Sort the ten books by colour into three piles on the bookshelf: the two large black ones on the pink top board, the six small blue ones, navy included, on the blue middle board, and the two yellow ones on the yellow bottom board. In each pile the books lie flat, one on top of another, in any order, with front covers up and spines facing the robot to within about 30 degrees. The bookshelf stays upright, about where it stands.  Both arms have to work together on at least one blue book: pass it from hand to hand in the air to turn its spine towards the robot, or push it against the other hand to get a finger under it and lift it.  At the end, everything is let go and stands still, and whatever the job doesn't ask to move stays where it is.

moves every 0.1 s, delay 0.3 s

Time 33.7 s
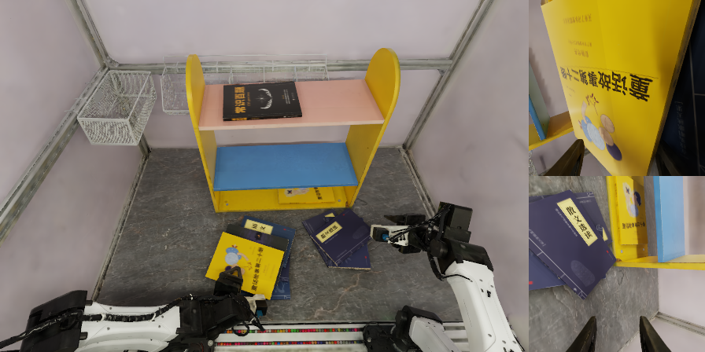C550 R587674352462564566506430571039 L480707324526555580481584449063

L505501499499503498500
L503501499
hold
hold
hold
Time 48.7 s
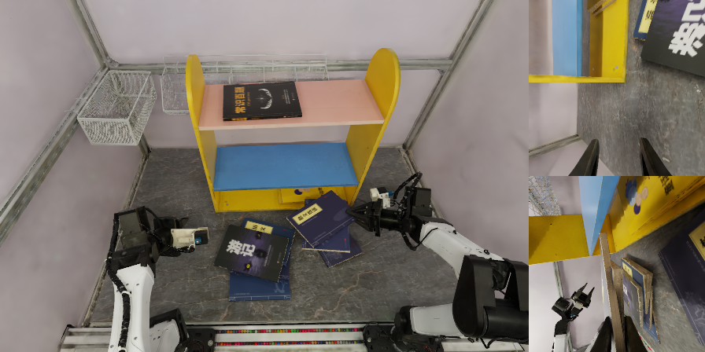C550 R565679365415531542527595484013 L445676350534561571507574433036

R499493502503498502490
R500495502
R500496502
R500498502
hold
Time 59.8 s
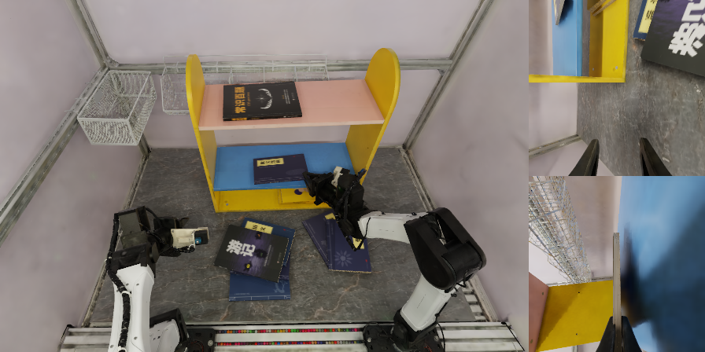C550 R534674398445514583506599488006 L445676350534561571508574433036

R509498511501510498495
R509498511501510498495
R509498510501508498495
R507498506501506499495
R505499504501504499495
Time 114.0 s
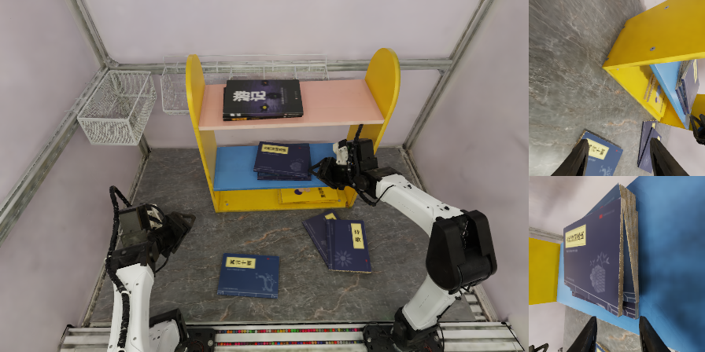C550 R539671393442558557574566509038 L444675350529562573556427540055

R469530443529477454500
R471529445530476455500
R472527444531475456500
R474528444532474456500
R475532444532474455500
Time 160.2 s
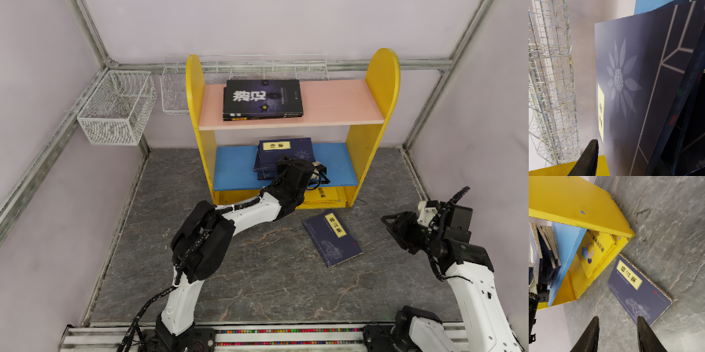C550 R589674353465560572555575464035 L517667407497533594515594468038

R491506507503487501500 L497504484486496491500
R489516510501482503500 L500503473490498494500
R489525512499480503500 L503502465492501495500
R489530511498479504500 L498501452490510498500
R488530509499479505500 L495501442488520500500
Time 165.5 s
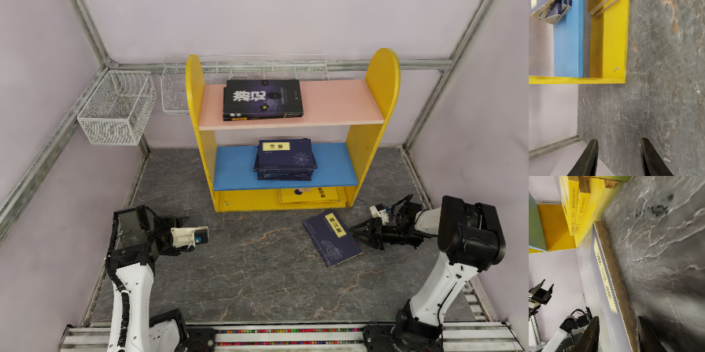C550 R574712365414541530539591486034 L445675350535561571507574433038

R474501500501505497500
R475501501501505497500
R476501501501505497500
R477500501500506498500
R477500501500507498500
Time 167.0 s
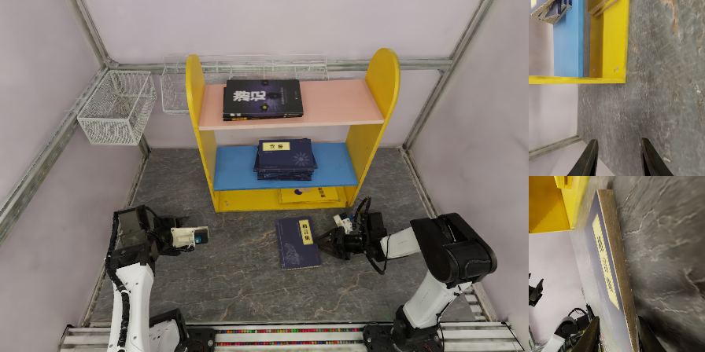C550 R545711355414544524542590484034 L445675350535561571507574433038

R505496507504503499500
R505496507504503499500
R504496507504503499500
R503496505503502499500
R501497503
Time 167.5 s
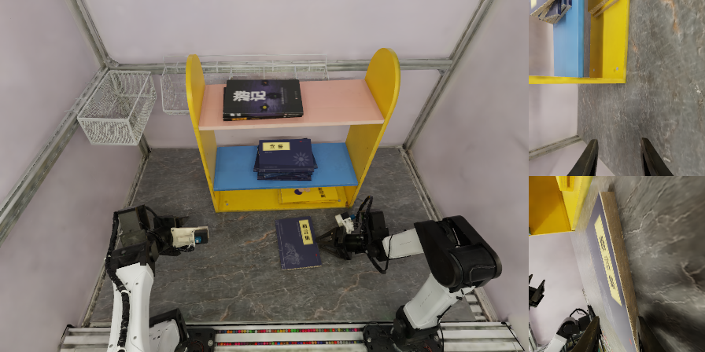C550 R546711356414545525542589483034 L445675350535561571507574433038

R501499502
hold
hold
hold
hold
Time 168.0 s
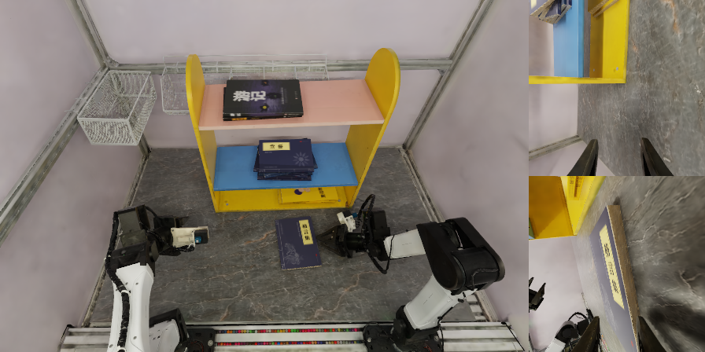C550 R547710357415545528542589485034 L445675350535561571507574433038

hold
R503494503498514498500
R506486506497527496500
R499483499498532496500
R489483495500532498500
R487492490499531499500
R491499488498531500500
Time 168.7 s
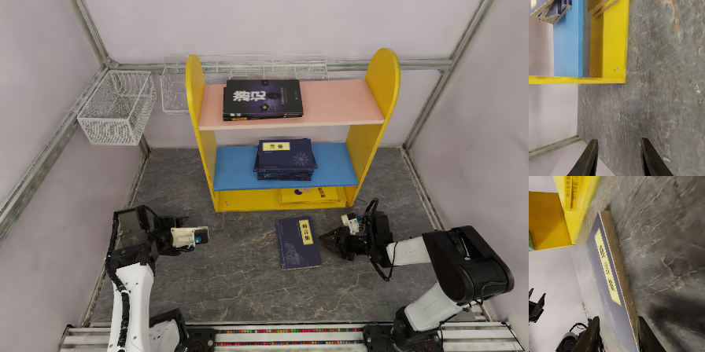C550 R548707355423549541543587477034 L445675350535561571507574433038

R495498490500531502500
R498495490502531503500
R499491491504531505500
R500488493506531507500
R502492495506532509500
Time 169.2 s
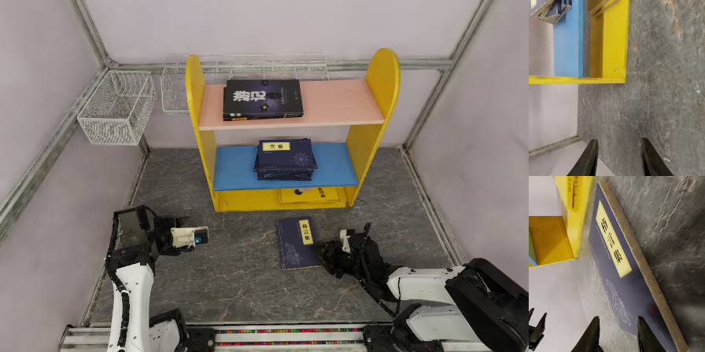C550 R540707343437551558538586466034 L445675350535561571507573433038

R504498495505532509500
R502509490504525504500
R498515485503518499500
R500508493503513500500
R500498502503510502500
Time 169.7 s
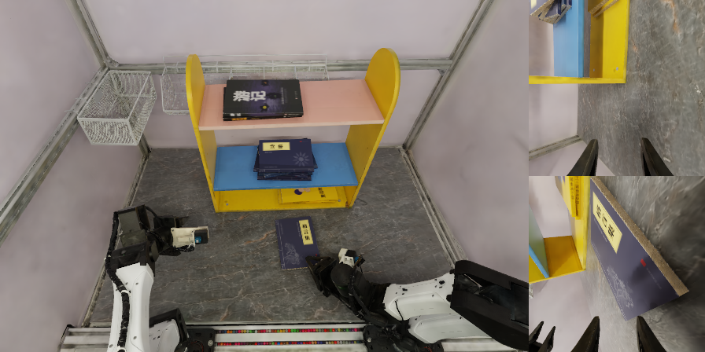C550 R536708334451546574525589461034 L445675350535561571507573433038

R501491508503508504500
R499492507503506503500
R498493505502504502500
R498494505502504501500
R499496503502503500500
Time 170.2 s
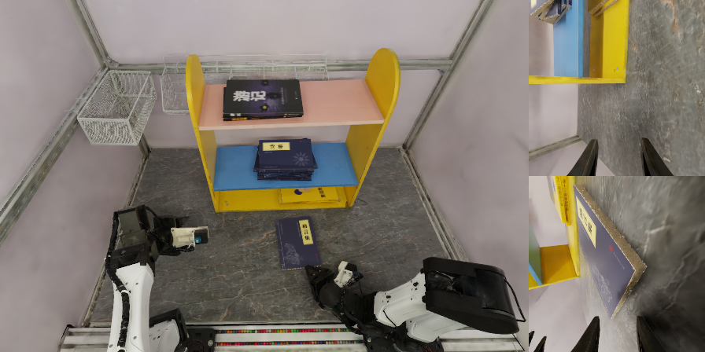C550 R536712331457546578524589460034 L445675350535561571507574433038

hold
R502502500
R501503499
R500503498
R500503498
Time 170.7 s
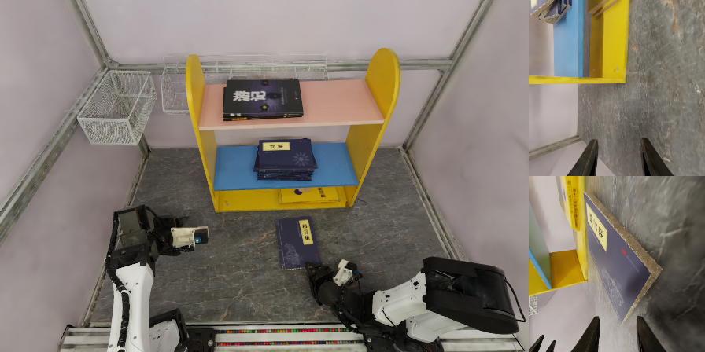C550 R535709332460543581520590462034 L445675350535561571507574433038

R500502499
R500502499
hold
hold
hold
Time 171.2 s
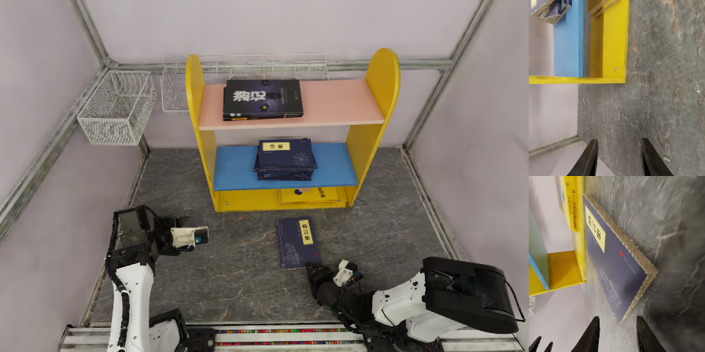C550 R536710332461544581521590461034 L445675350535561571507574433038

hold
R499502500
R499505500
R499506500
R499505500
R498504500
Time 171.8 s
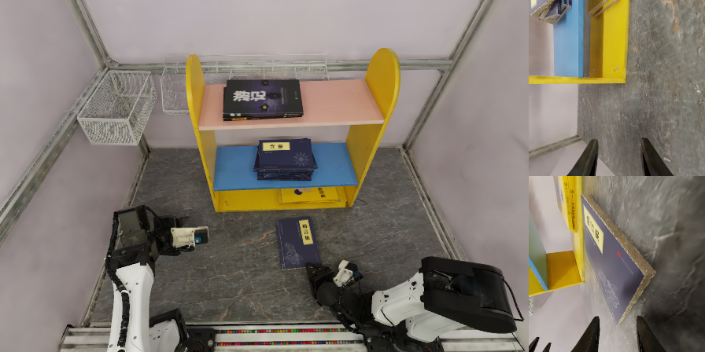C550 R536711332461545580523589461034 L445675350535561571507574433038

R499504500
R501507499
R503510498
R504511498
R505514497498498498500
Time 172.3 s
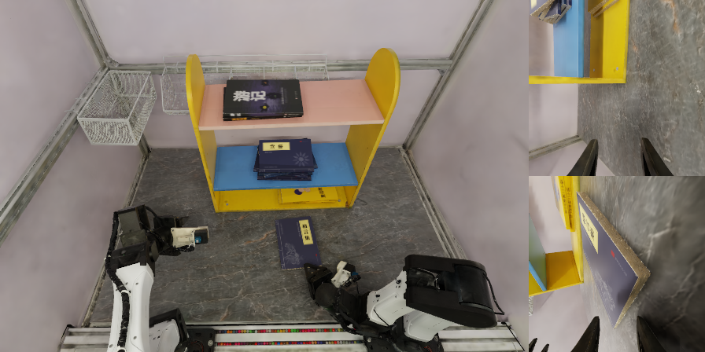C550 R535712333461543581520590462034 L445675350535561571507574433038

R507517496497498497500
R500500500500500500500
R500500500500500500500
hold
hold
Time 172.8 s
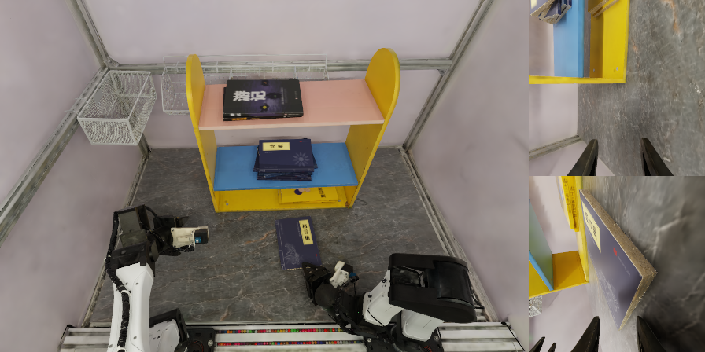C550 R533712334459539583516592464034 L445675350535561571507574433038

hold
R502501506498496497500 L500500500500500500520
R502502512496493494500 L500500500500500500520
R500502519496494494500 L500500500500500500510
R496503521497495495500
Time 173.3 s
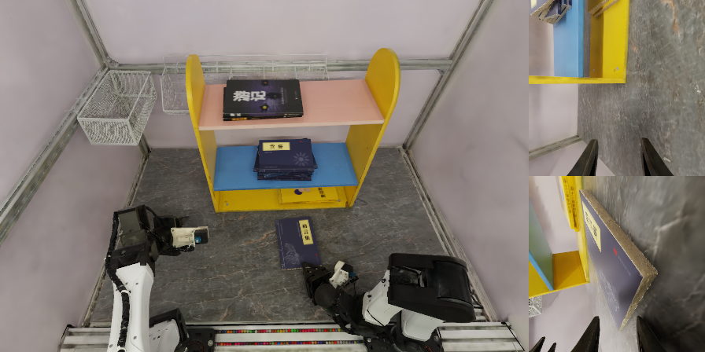C550 R533712334459540582516592464034 L445675350535561571507574433047

R492504518498495497500 L507500505498494488500
R492504516499496498500 L514500510495489476500
R496504514499498498500 L524507513489486466500
R499505514499501497500 L531512513485486460500
R494504510 L536515513482486457500
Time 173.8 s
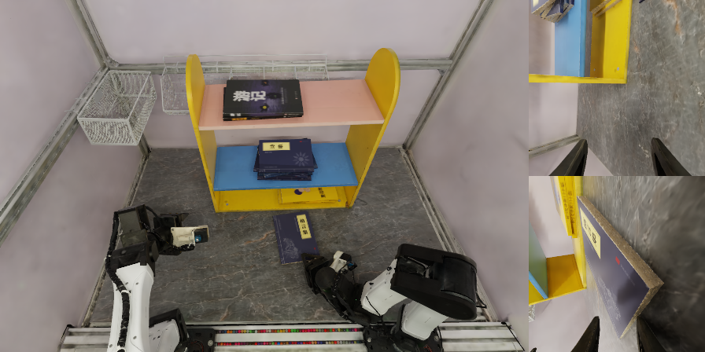C550 R533712342460544580520590461034 L446675351536560572515572432057

R488503507500501498500 L537515512479486456500
R498513497491501491500 L538513512477486457500
R510522486483501485500 L538510512476486458500
R517523484477501482500 L538511510474486459500
R518522485474501482500 L538512508472486460500
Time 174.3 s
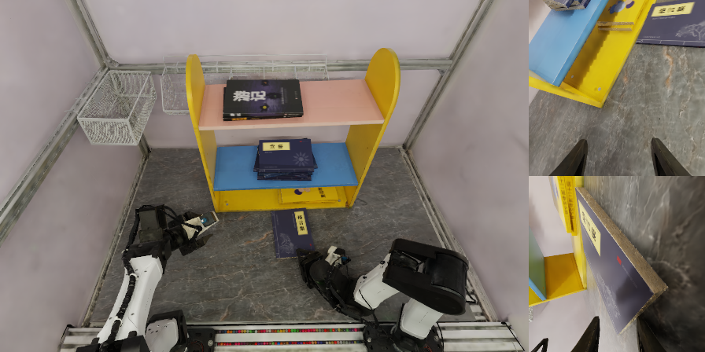C550 R528712345459545579521589460034 L458684355552556564555535424057

R516522486472500482500 L538511508470487461500
R516521486470500482500 L538510507469487463500
R517520484467500482500 L538509507467488464500
R518519481465499481500 L537508506466488466500
R509511491470500485500 L537507505465489467500
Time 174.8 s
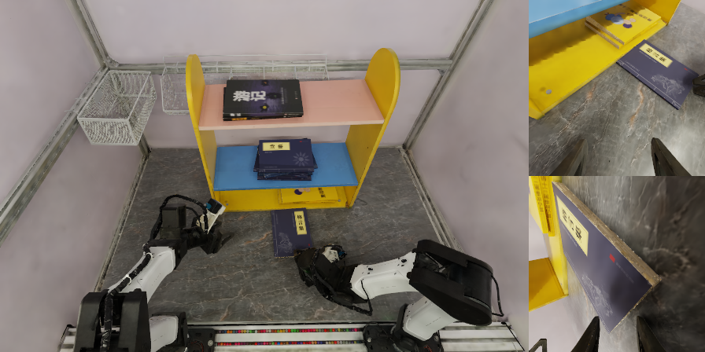C550 R528713344468567567532574441034 L472693358567552553571476434057

R500504503476502490500 L536507505464489469500
R500506504484501494500 L536506504464490470500
R504510501489500496500 L535505504464490471500
R508514498492500496500 L533504503467491475500
R507512502494499497500 L531504503469493477500
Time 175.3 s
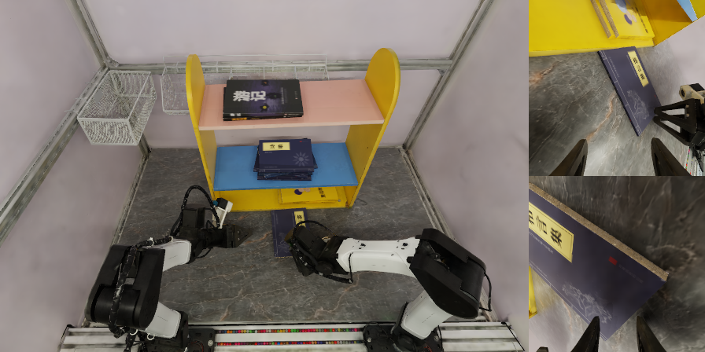C550 R526712347479586546539551423034 L486702358579547540560426469057

R507511506495500497500 L525500502476495483500
R508512508496500497500 L521497503482497487500
R508512508497501496500 L514491505491499491500
R508511507499501496500 L509490506497500494500
R508511507499501497500 L504492504500500496500
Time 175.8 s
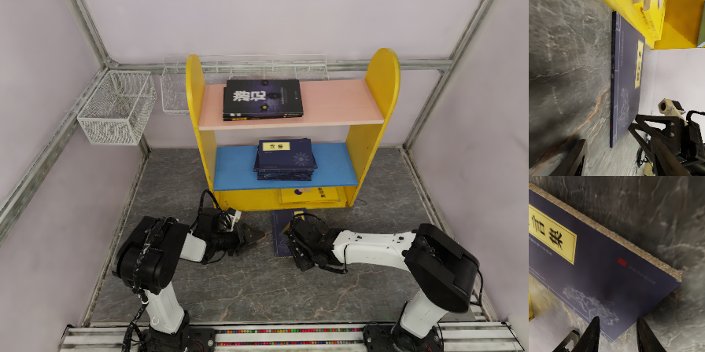C550 R526712348479589541540546421034 L496709357585542530541409510057

R508511508500501497500 L503495503
R508511507500501497500 L503496502502501498500
R508511507500502497500 L503496502502502499500
R508511507500502497500 L502497501
R508511507500502497500 L502498501
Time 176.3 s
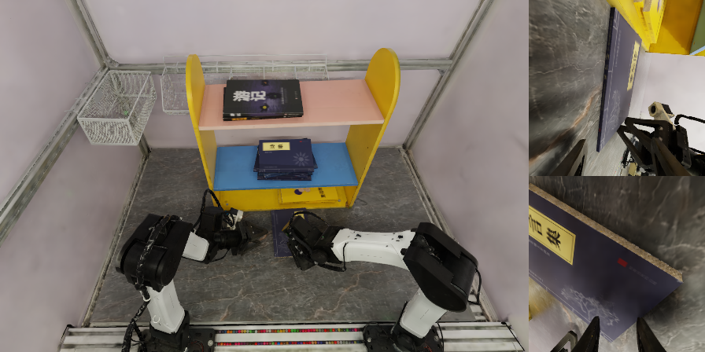C550 R526712348479589540540545421034 L498707358587539530537408514057

R508511507500502497500
R508511507500502497500
R508511507500502497500
R508511508500502497500
R508511508500502497500
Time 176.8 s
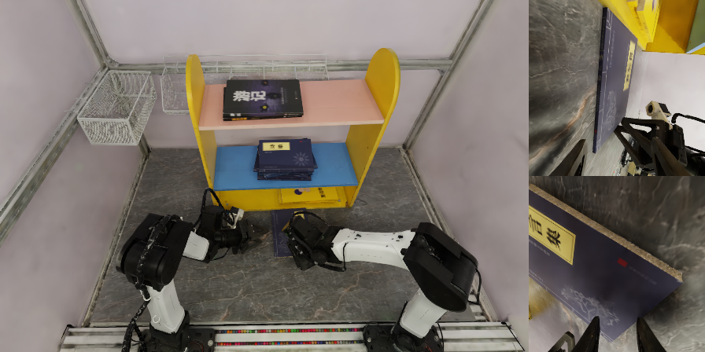C550 R526712348479589540540545421034 L499706358588538530536408512057

R508511508500502497500
R508511507500502497500
R510509501500502496500
R511506495499503496500
R509506494500502497500
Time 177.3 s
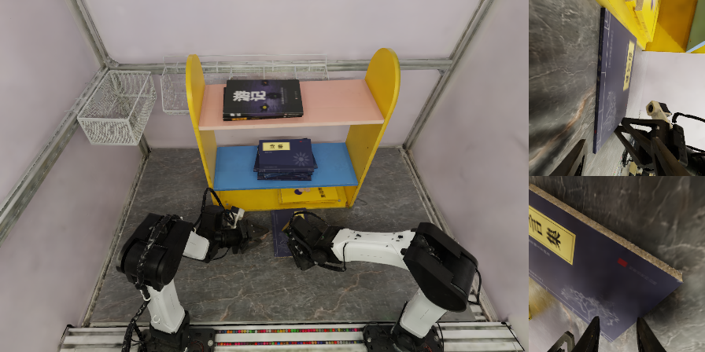C550 R526712348479589540540545421034 L499706358588538530536408511057

R507505494501501498500
R509509495
R510513496499501497500
R510513500498501497500
R510513503498501496500
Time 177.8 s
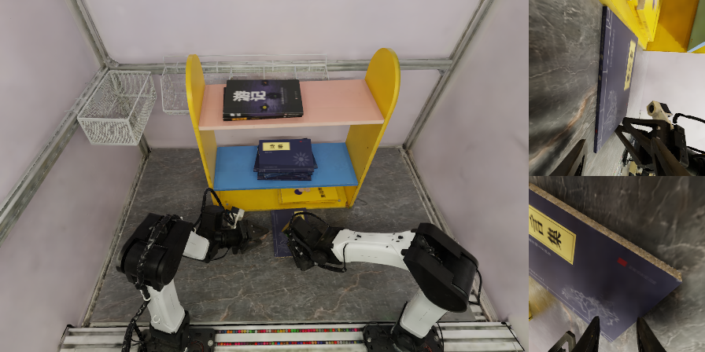C550 R526712347479588542540547421034 L499706358587538529537408512057

R509513506498501496500
R508513508498501496500
R508513508498501496500
R508513508498502497500
R508513508499502497500
R508512508499502497500
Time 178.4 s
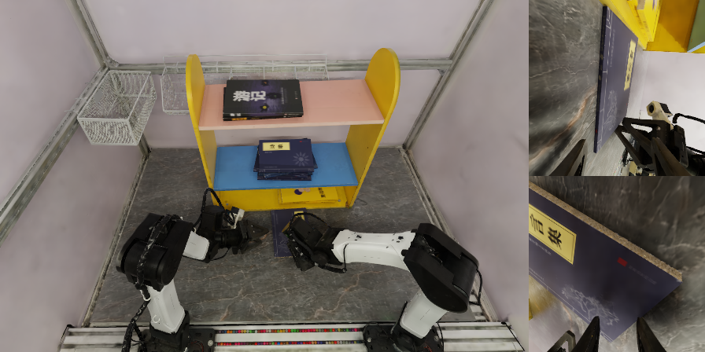C550 R526712347479589541541546421034 L499706358587538529537408512057

R508512508500502497500
R508512508500502497500
R508513508500502497500
R508512508500502497500
R510506499500498496500
R511499491501495495500
R509489492511479490500
R507478494521465485500
R502476498530452478500 L490498496498498503500
R498478503535445473500 L481496491495496506500
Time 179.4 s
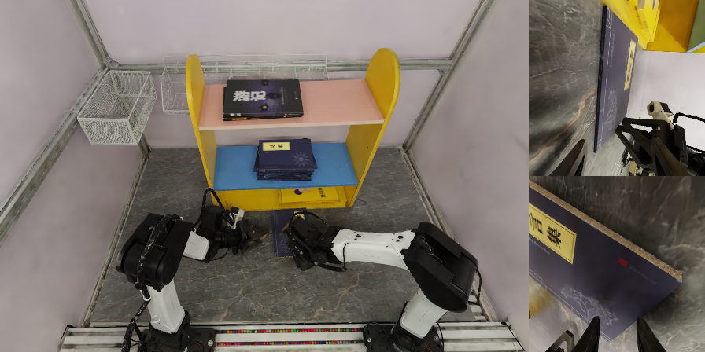C550 R527712347480589541546545423034 L499706358587538529537408512057

R499487505537443465500 L469487491497492508500
R500491506538444460500 L459480494500488510500
R499490506538445457500 L453482493500486511500
R499488507539447455500 L451487491498485513500
R499485508538449453500 L450492487496484514500
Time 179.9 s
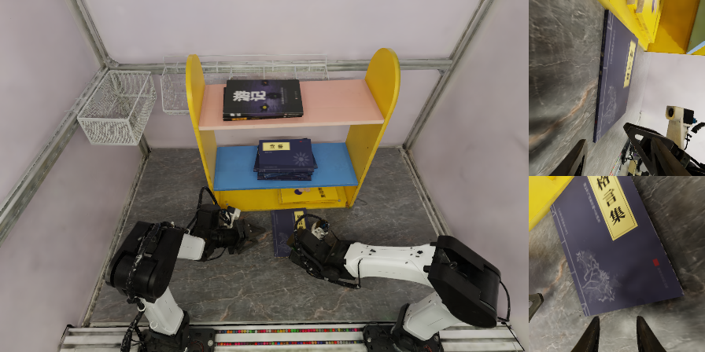C550 R527707344475579555591539487034 L492700358584542534540409514057

R499484508538452451500 L449494485496483514500
R498483508537455449500 L448493485496482514500
R497485507537457448500 L448493484495481515500
R498491506535461446500 L447491483495480515500
R499498505534464445500 L446486484495479516500
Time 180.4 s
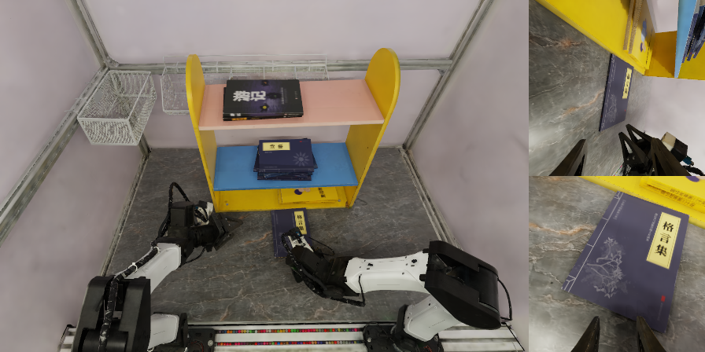C550 R526706343475567570582476553034 L473690356568550553548414519057

R501505502530469448500 L445481485497479515500
R503508501526473451500 L446478485497479514500
R502505500520480462500 L455480488499482511500
R502502500515485472500 L464481491500486509500
R501498501510492484500 L479490493499492506500
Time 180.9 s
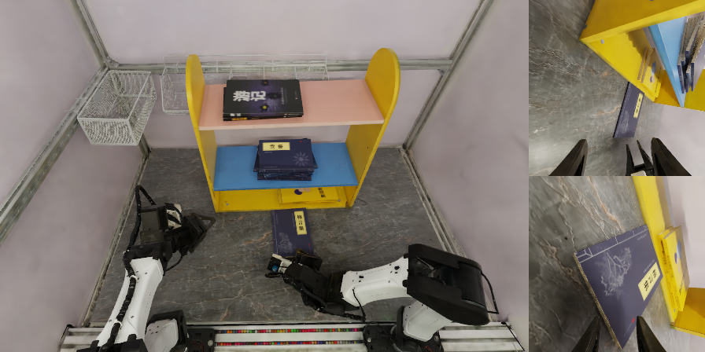C550 R525709341478555581516420559034 L453680352542559568554423533057

R501497502506496492500 L488496495499495504500
R501498502504498497500 L494500496499497503500
L495500497500498503500
L496498498501498502500
R502501500 L496498498
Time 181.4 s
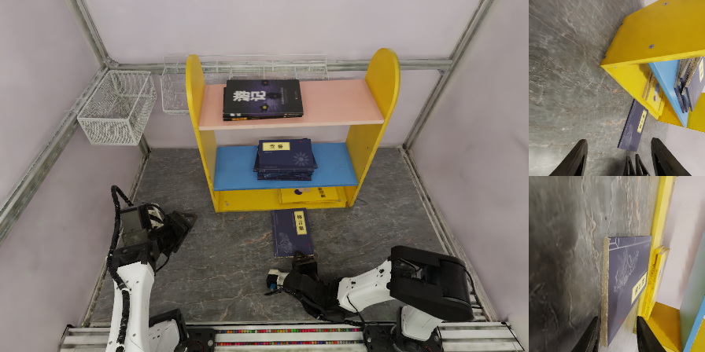C550 R525710341480551584488414549034 L445676351531562572555426540057

R502501500 L496498498
L497500499
hold
hold
hold
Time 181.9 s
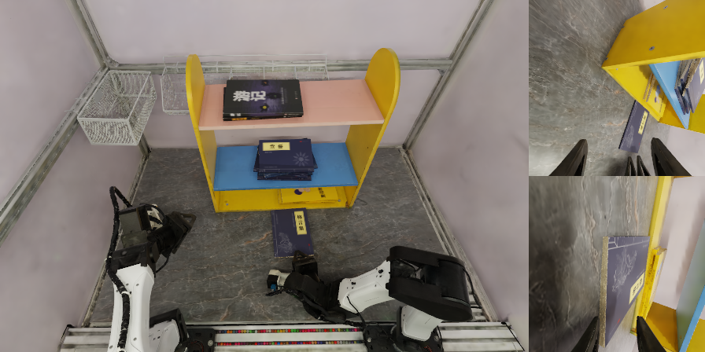C550 R525710341480549585488413548034 L444675350529562573555427540057

hold
hold
R500504500
R500507500
R500507500
R500506500
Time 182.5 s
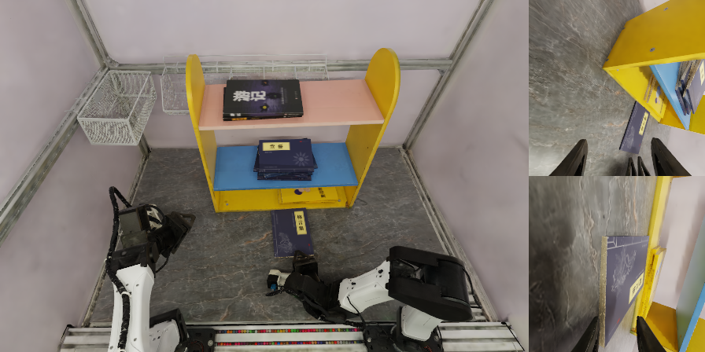C550 R525710341479549585488413547034 L443675350529562573555427540057

R499505500
R499505500
R499508500
R500500500500500500500
R500500500500500500500
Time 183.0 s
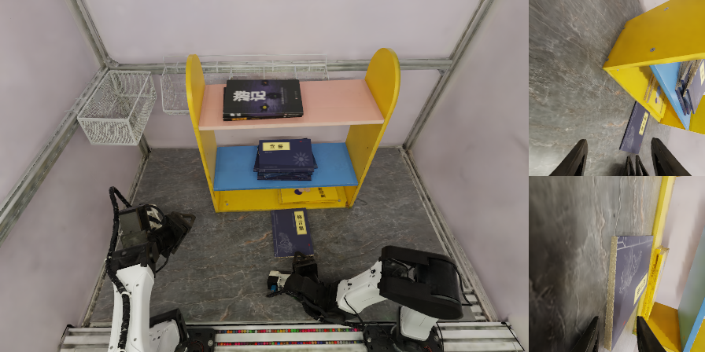C550 R525712341480548585489412547034 L443675350529562573555427540057

hold
hold
R499501503498497499500
R497502508497495498500
R497502511497496499500 L510500505502506499500
R498503513497499499500 L519501510504512497500
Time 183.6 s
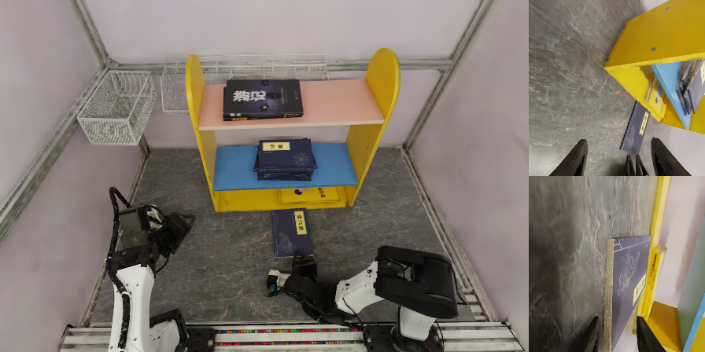C550 R525712342480547586489412546034 L443676350529562573555427540057

R502509500489498495500 L532508514504519495500
R505516488481497491500 L541511515505524493500
R506517485474497490500 L547516515504527492500
R507517485470498491500 L548516515504527491500
R508517486467498491500 L549514514505527490500
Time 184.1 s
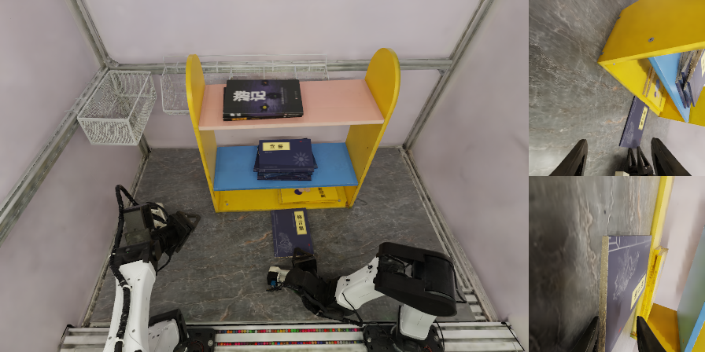C550 R525712344481551584486414549034 L450680353540561568557425533057

R509517485465498490500 L549514513505527490500
R509516483462498490500 L550515511504526489500
R510515481460499490500 L551515509503526488500
R504509490465500494500 L550513509503525487500
R498503500472502497500 L550510511503524486500
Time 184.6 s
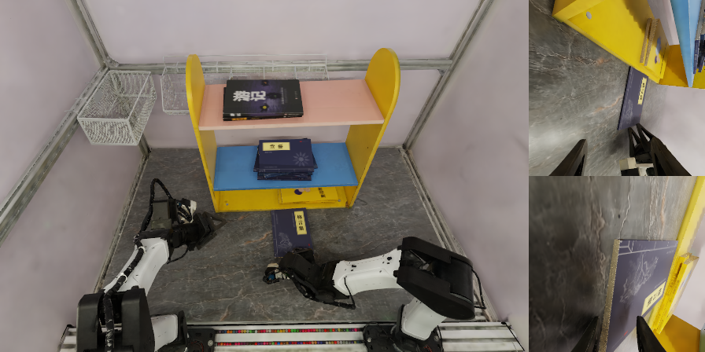C550 R525712344485574565479433571034 L468692357566558547556420519057

R498504502481502498500 L548507514504522485500
R499507500487500499500 L547507514504521485500
R502508498491499499500 L542508511502519486500
R502506502493499499500 L539508510500517486500
R502505506495500499500 L531502509501513489500
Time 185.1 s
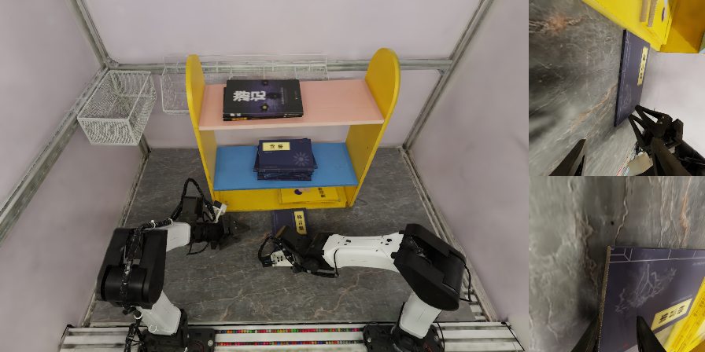C550 R523713347489590543479455587034 L486704359584549523549413510057

R502505507495500499500 L525497508501510490500
R502504507496500499500 L517492505501507493500
R502504507497501499500 L511491503501505494500
R502504507 L507493500500503496500
R502504507 L506496499500503496500
